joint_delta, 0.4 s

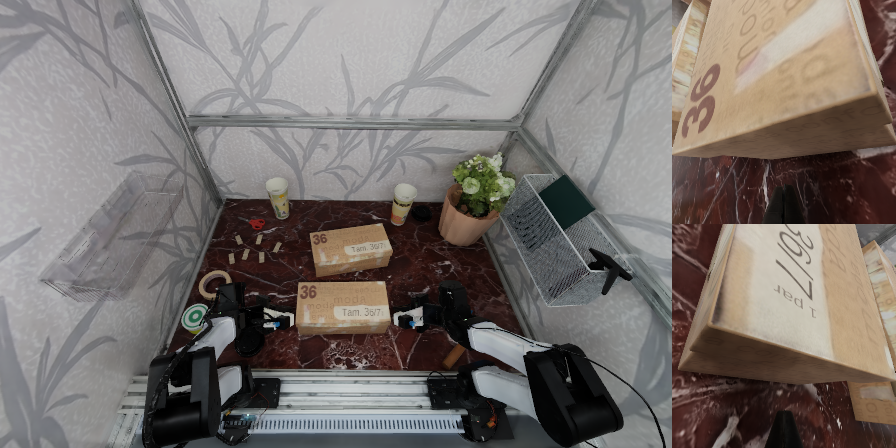R joints 13 66 12 11 -41 -79, 221 -141 59, 39 76 -52, 77 4 63, 0. L joints 10 65 16 -12 54 104, 217 204 58, 42 -74 -52, -77 1 -63, 0. Camera -139 61 879, 65 -1 -76, 0 -100 1

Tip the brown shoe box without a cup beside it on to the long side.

R503496499495490498500 L496494496499506497500
